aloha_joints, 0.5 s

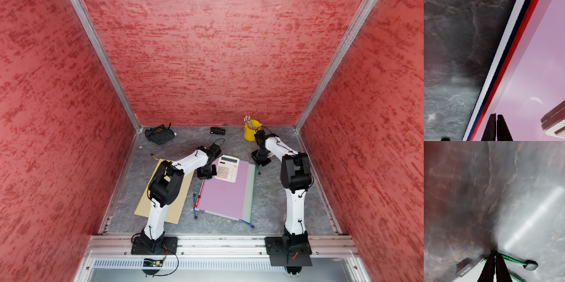R joints 9 128 101 -62 -1 67, 421 -236 21, -1 0 -100, -85 -52 1, 0. L joints -35 121 91 -59 2 -42, 325 69 33, 0 -3 -100, 12 -99 3, 0. Camera -110 50 921, 62 -1 -78, 0 -100 1
[-0.608, 2.109, 1.595, -1.033, 0.027, -0.742, 0.00, 0.160, 2.242, 1.759, -1.088, -0.014, 1.175, 0.00]

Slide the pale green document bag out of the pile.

[-0.606, 2.125, 1.560, -0.975, 0.026, -0.740, 0.00, 0.159, 2.272, 1.761, -1.068, -0.015, 1.174, 0.00]
